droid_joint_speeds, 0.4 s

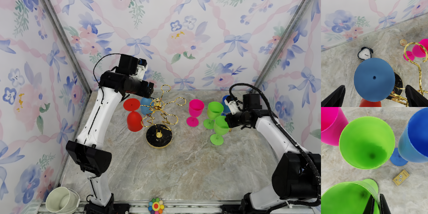R joints -1 90 71 -38 -13 -17, 399 -277 162, 52 21 -83, 34 -94 -3, 9. L joints -18 109 129 -67 3 4, 454 152 337, 62 -26 -74, -39 -92 0, 92. Camera -110 62 902, 62 1 -78, 1 -100 -1

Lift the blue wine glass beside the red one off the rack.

[-0.01, -0.01, -0.05, 0.05, -0.02, 0.01, 1.00, 0.00, 0.07, -0.09, 0.15, 0.00, 0.00, 0.00]
